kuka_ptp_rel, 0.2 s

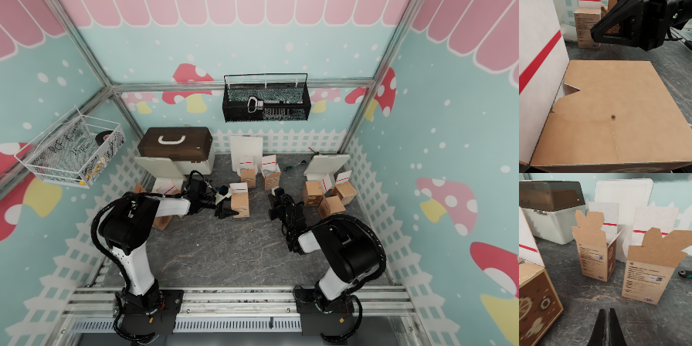R joints 23 98 21 67 -4 0, 369 -125 109, 86 47 -18, 48 -88 0, 2. L joints -19 115 56 15 63 37, 349 29 69, 3 -95 -32, -100 -5 5, 70. Camera -55 -76 795, 63 0 -77, 0 -100 0

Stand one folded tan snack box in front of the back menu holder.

R: GRIP(1.7)
L: PTP_REL {A1 -0.01, A2 0.12, A3 0.18, A4 -0.16, A5 0.00, A6 -0.09}
L: GRIP(63.1)
